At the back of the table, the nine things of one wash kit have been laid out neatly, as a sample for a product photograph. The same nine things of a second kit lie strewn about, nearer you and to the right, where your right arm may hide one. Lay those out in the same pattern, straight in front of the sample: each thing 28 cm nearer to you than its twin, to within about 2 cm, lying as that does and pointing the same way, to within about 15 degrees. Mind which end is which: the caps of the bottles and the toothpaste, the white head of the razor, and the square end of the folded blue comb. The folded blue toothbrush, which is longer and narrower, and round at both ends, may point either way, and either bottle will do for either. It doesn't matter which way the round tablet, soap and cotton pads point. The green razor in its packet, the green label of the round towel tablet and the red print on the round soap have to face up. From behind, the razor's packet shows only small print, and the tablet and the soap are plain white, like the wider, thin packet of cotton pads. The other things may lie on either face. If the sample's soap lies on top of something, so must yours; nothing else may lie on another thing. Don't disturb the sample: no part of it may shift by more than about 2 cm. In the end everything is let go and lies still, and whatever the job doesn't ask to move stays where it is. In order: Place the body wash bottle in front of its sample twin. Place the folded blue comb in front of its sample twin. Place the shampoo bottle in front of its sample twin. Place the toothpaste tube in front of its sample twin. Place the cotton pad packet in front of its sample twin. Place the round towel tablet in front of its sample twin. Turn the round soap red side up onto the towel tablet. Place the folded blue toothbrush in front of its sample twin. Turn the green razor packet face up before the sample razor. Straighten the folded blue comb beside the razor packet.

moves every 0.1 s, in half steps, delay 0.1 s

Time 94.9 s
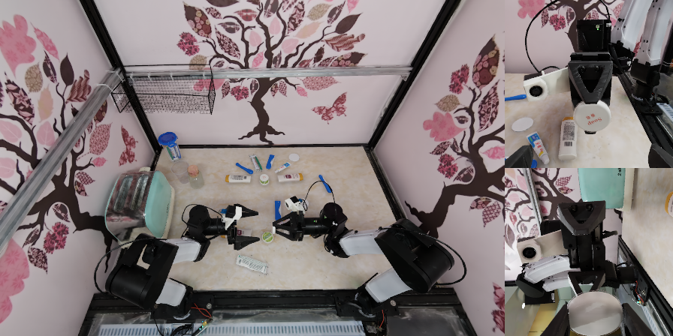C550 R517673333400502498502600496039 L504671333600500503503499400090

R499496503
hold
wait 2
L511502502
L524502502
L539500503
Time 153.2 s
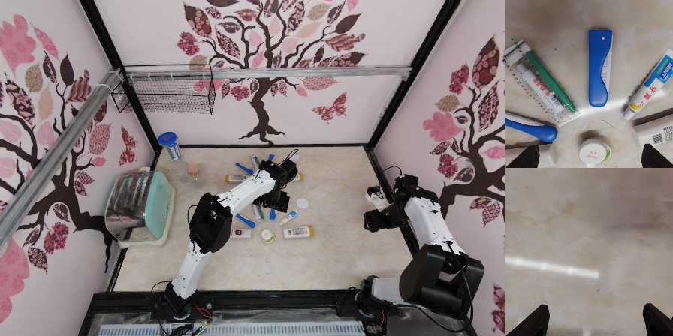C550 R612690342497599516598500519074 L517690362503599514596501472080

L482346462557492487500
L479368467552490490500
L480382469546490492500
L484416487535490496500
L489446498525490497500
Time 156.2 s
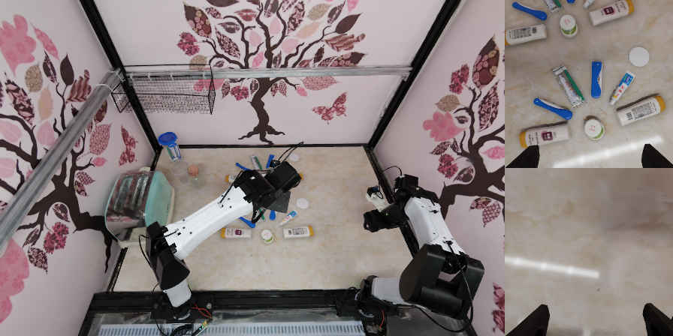C550 R612690342497599516598500519074 L514657352511585552597502476080

done
